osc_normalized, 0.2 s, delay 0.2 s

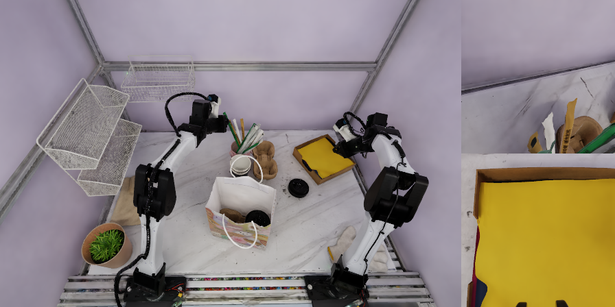R 484 -404 156, 51 26 -82, 44 -90 -1, 16. L 580 67 229, 69 -55 -46, -41 -83 38, 5. Camera -119 58 876, 63 -1 -78, -1 -100 0

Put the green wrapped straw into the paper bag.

[0.077, -0.091, -0.059, 0.002, -0.001, -0.042, 0.69, -0.043, 0.018, 0.090, 0.028, -0.072, 0.013, 1.00]
